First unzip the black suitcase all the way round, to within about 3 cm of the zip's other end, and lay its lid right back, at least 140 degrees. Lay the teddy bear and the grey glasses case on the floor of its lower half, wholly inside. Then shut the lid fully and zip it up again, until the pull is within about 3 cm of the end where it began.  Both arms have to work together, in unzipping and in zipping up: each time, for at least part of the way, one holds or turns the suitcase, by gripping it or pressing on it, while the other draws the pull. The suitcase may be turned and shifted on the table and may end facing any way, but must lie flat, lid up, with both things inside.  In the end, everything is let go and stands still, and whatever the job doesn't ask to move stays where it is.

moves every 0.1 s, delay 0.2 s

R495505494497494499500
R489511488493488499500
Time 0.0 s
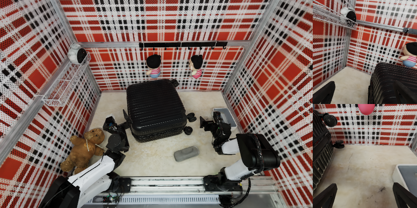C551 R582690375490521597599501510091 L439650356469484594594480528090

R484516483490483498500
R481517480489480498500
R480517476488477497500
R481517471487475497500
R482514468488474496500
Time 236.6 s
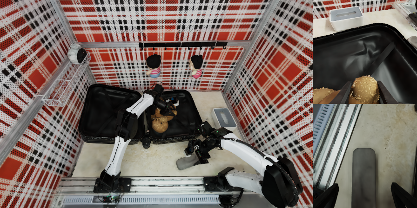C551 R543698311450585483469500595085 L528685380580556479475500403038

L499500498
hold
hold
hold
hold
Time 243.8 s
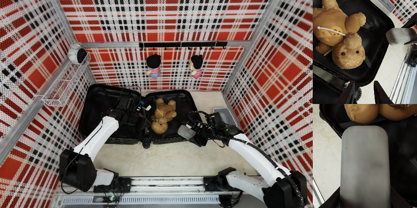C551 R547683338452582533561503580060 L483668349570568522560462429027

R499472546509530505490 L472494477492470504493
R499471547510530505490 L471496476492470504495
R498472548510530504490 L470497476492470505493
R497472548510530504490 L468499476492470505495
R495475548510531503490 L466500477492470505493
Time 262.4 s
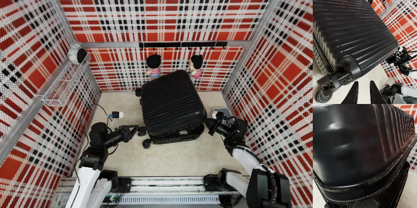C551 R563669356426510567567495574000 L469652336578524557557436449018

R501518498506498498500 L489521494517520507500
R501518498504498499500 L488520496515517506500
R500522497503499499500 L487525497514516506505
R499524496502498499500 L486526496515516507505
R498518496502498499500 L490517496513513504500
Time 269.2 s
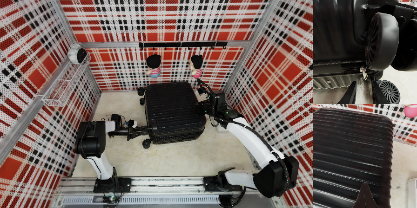C551 R554658375473562574593499535000 L474694351597522504504500400023

R496524506500502500500
R499528503498502499500
R500528501496502499500
R502526498495502498500
R503525495493502498500
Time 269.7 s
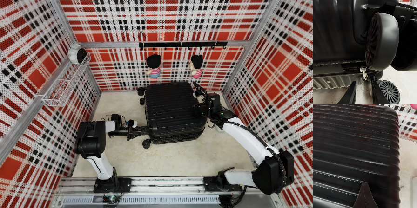C551 R553664375473563572594499535000 L474694351597522504504500400023

R504529492491502497500
R504530491490502496500
R505532489489502496500
R505535487487502495500
R506536486486502495500
R506535486478502492500
R506533486471502489500
R506533485469502489500
R507534483471502489500
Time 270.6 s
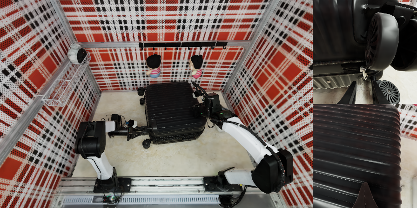C551 R553664375475569568594500535000 L474694351597522504504500400023

R508534481473502490500
R508533480473502490500
R508534480473502489500
R508535479473502489500
R508535479472502489500
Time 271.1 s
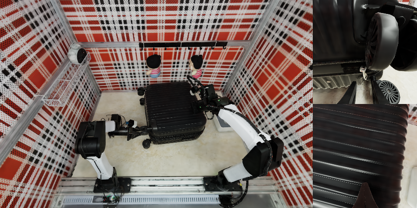C551 R552664376480582553594501535000 L474694351597522504504500400023

R508535478472502489500
R508535479476502490500
R508535479480502491500
R508534479483502492500
R508534479483502493500
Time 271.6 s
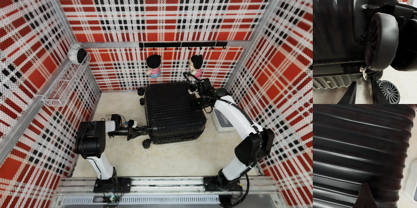C551 R552664376483589542594501535000 L474694351597522504504500400023

R508534479483502493500
R508534479483502493500
R508534479484501493500
R508534479484501493500
R508534479484501493500 L502500502
R508534479484501493500 L505500504501499500500
R508534479484501493500 L506500505
R508534479484501493500 L508500505
R508534479484501493500 L508500506
R508534479484501493500 L507501505
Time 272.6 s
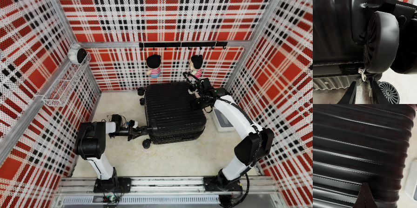C551 R552664376484589542594501535000 L475694351597522504505499400023

R508534479484501493500 L507501504
R508534479484501493500 L507501504
R508534479484501493500 L506501503
R508534479484501493500 L505501504
R508534479484501493500 L503501505
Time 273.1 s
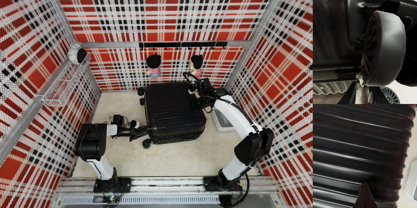C551 R552664376484589542594501535000 L478694349598521504504497400023

R508534479484501493500 L504502505
R508534479484501493500 L504502505
R508534479484501493500 L504502506
R508534479484501493500 L504502506502499502500
R508534479484501493500 L504502506502499502500
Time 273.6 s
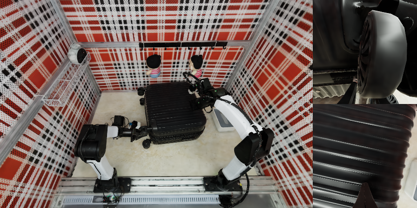C551 R552664376484589542594501535000 L479694349598520504504497400023

R508534479484501493500 L504503506502499502500
R508534479484501493500 L503503506503499502500
R508534479484501493500 L503503506503499503500
R508534479484501493500 L504504506503499503500
R508534479484501493500 L504504506503498503500
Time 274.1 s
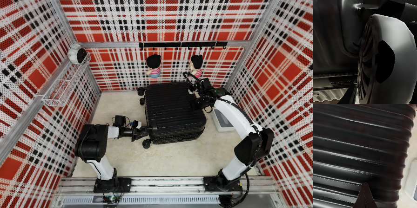C551 R552664376484589542594501535000 L481694349598520503504497400023

R508534479484501493500 L504505505502498502500
R508534479484501493500 L504505504502499502500
R508534479484501493500 L500500500500500500500
R508534479484501493500
R508534479484501493500
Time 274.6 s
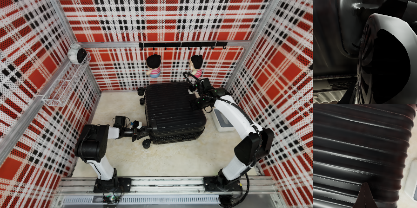C551 R552664376484589542594501535000 L481694349598519504504497400023

R508534479484501493500
R508534479484501493500
R508534479484501493500 L499500504503499501500
R508534479484501493500 L498501507504499503500
R508534479484501493500 L498501508504499503500
R508534479484501493500 L498501507504499503500
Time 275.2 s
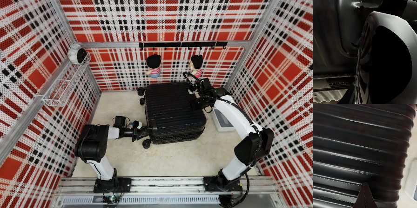C551 R552664376484589542594501535000 L481694349598520503504496400023

R508534479484501493500 L499501507504499502500
R508534479484501493500 L499501507504499502500
R508534479484501493500 L499501507503499502500
R508534479484501493500 L499501507503498502500
R508534479484501493500 L499501506503499502500
